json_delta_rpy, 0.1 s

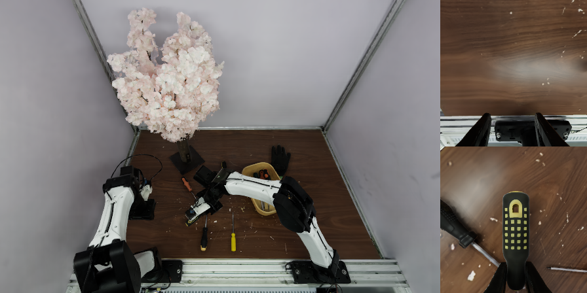R 215 140 50, -18 39 -90, 74 65 14, 19. L 169 356 111, -2 0 -100, -1 -100 0, 49. Camera -116 65 881, 64 0 -77, 0 -100 0

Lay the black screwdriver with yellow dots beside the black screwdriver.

{"right": {"position": {"x": -7.9, "y": 3.4, "z": -1.3}, "rotation": {"roll": 0.1, "pitch": 0.0, "yaw": 4.2}, "grip": 0.07}, "left": {"grip": 0.54}}
